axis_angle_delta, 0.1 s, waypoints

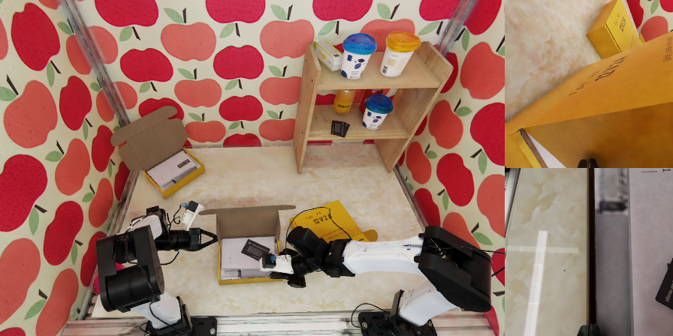R 136 33 54, -3 68 -74, 100 3 -1, 3. L 240 216 106, 20 -89 -41, -41 -46 79, 0. Camera -132 100 888, 64 -1 -77, -3 -100 -1

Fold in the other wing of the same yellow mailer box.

right position: 0.1 0.1 0.1; rotation: -0.18 0.88 -0.43 0.8; gripper: 2.4
left position: 0.0 0.5 0.0; rotation: 0.78 -0.59 -0.22 0.4
